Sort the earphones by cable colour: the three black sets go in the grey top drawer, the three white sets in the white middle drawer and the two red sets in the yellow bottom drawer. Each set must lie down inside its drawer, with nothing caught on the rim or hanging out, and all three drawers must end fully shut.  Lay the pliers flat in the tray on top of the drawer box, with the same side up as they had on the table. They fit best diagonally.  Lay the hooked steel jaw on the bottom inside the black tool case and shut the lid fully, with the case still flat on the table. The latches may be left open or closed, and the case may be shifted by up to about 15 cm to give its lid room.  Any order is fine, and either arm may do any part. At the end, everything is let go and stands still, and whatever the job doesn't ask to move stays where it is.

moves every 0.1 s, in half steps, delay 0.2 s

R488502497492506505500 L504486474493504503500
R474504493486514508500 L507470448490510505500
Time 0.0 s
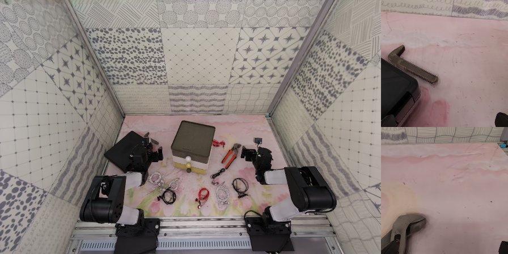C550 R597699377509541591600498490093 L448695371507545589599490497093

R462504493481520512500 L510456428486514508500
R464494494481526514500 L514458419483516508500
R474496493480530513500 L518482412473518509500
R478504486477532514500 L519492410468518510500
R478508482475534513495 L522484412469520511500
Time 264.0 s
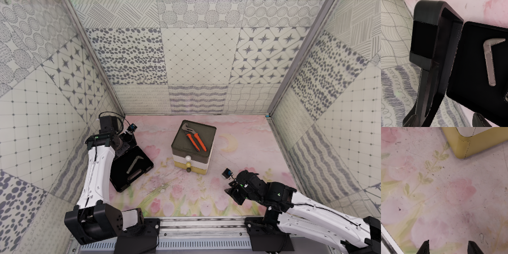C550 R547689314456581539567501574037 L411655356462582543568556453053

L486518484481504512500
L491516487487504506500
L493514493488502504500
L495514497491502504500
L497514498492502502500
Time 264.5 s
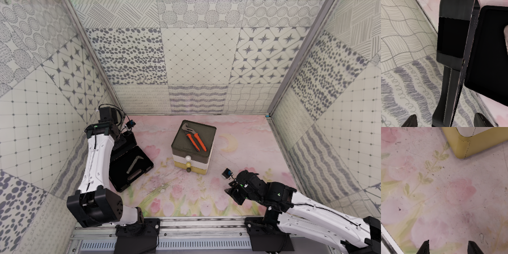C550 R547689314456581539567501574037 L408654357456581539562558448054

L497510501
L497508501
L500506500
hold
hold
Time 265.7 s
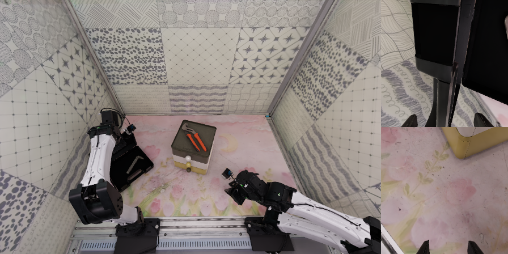C550 R547689314456581539567501574037 L404665358455584531562554443054

L498494518512502500500
L500498512508502498500
L502500508506502499472
L501502506504500498472
L501502503504500498485
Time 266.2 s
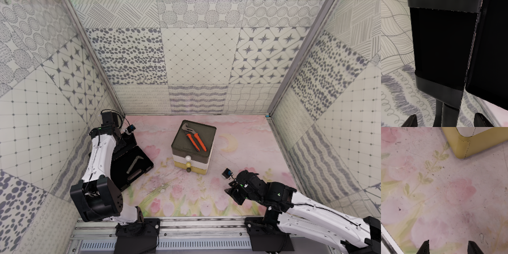C550 R547689314456581539567501574037 L403666361455582535561557445041

hold
hold
L500496500
L520502480507500507500
L538512458511500512500
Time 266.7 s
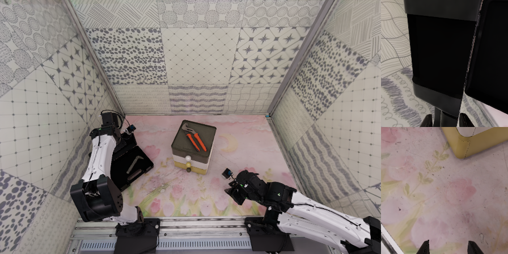C550 R547689314456581539567501574037 L403666361456582536561557445027

L550520444515498517500
L551516449520496520500
L540520459524494525500
L533524462526490526500
L529528466527490524500
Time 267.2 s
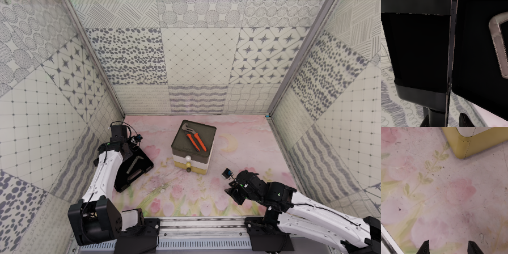C550 R547689314456581539567501574037 L414673350451576543554565446027

L524528470529488525500
L520532472531488526500
L519534474533486526500
L514534478533486526500
L511534483536484525500
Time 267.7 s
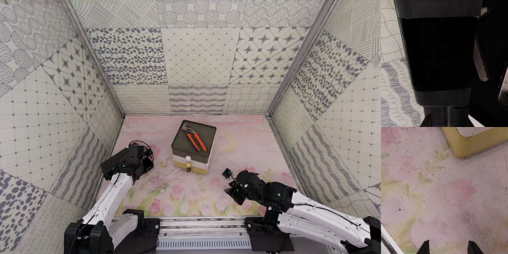C550 R547689314456581539567501574037 L423686340443564551543576452027

L507534488538484526500
L505536492539484525500
L503538495539486525500
L500534500540486523500
L498512506540486516500
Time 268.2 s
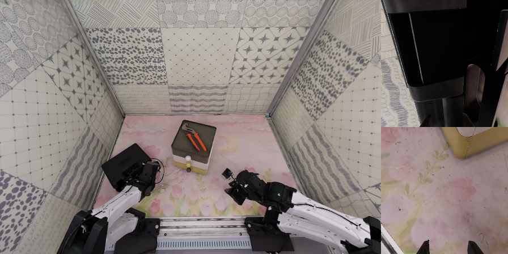C550 R547689314456581539567501574037 L427702334435549557530586459027

L496484514537486509500
L497486512526492500500
L499486509517494499500
L500486507512494500500
L498486506509496501500
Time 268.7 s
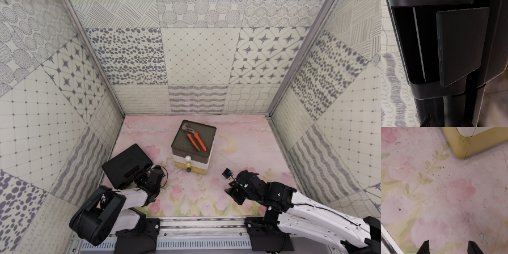C550 R547689314456581539567501574037 L427706334430537561525593472026

L498486506509494501500
L508488495509494501500
L516490486508496503500
L513492487505496503500
L508496479
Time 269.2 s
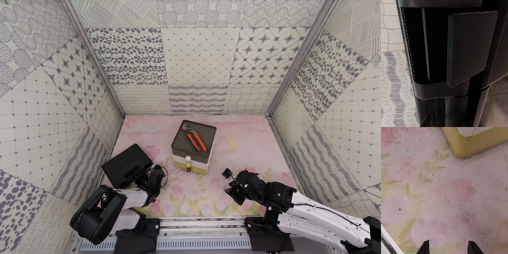C550 R547689314456581539567501574037 L429705334430536562526593475026

L506498475498494503500
L507498474497496505500
L501500477494496506500
L495504473493494507500
L497506472492496509500
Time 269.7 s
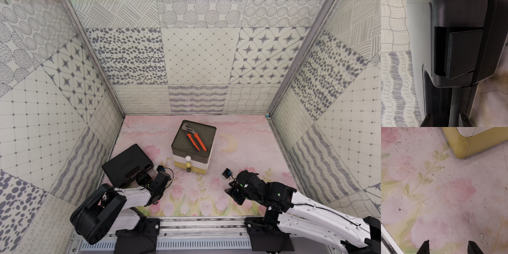C550 R547689314456581539567501574037 L433704332430535563528594479026

L501504472492498509500
L499502471493498507500
L494500475493496507500
L491500480492496509500
L487500483492496509500
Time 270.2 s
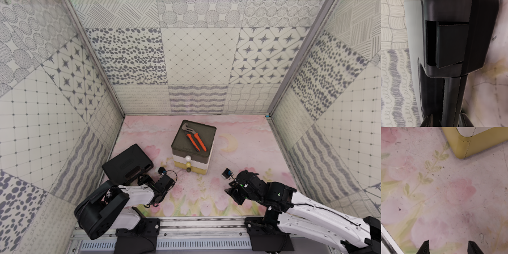C550 R547689314456581539567501574037 L435705330430535563528594480026

L488498485492498509500
L491496487492500509500
L492496490492500509500
L494496491492500509500
L494498494495500508500
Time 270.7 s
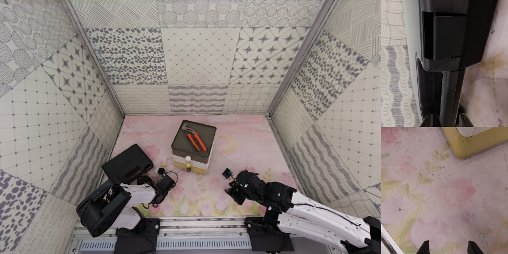C550 R547689314456581539567501574037 L434705329429535561528594479026

L496500495497500505500
L496502495
hold
hold
hold
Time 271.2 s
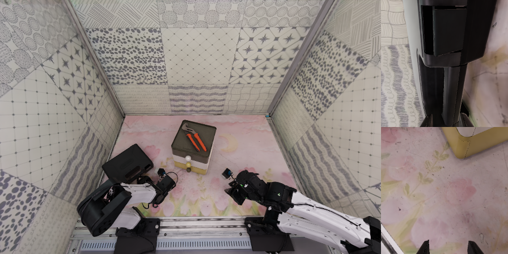C550 R547689314456581539567501574037 L434704328428534560525594477026

hold
L505460492490500489500
L514418485481500478500
L521384478473500468534
L518382464462502467534
L499440452457502485517
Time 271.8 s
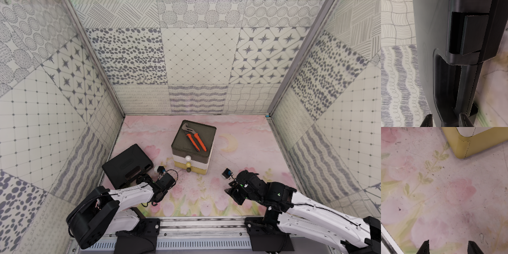C550 R547689314456581539567501574037 L437691330433541562536591479042

L489490453460502496500
L487522461467502503500
L494520475478500501500
L500514486488500497500
L502512489490500496500
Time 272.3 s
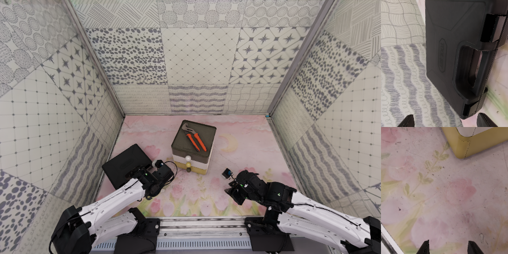C550 R547689314456581539567501574037 L437682326435552555540585466059

L503508495493500496500
L504504498
hold
hold
L501498503
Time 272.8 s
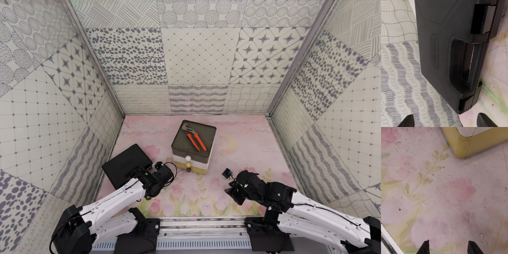C550 R547689314456581539567501574037 L437684324436556553541583462059

L501496503
L501496503
L501496503
L501496503
hold
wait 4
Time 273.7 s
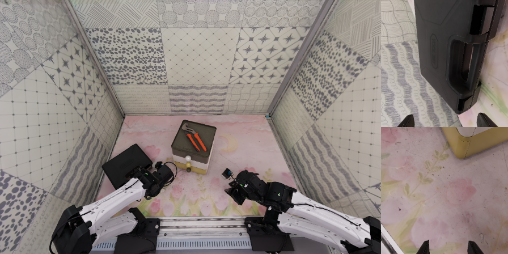C550 R547689314456581539567501574037 L437683324436556553542583462059

hold
hold
hold
hold
hold
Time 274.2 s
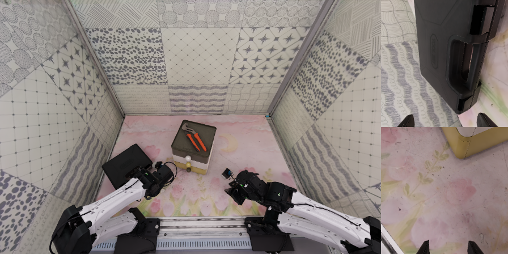C550 R547689314456581539567501574037 L437683324436556553542583462059

hold
hold
hold
hold
hold
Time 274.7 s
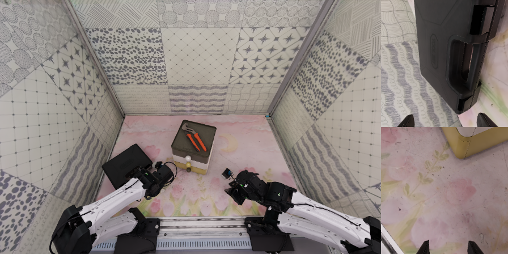C550 R547689314456581539567501574037 L437683324436556553542583462059

done
